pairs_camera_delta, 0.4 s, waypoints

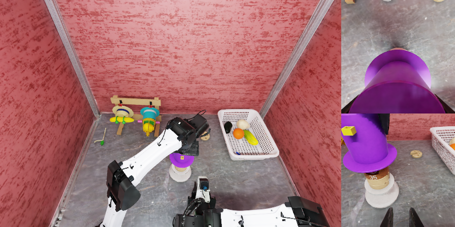R 115 299 711, 2 -47 88, 100 2 -1, 16. L 53 163 765, 2 40 92, 100 7 -5, 76. Camera 888, 2 -69 -72

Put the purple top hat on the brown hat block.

R: rotation rx=+0.1 ry=-0.1 rz=+0.1 grip=-1 | L: position x=+1 y=+26 z=+31 rotation rx=-2.0 ry=+0.6 rz=+1.3 grip=-12
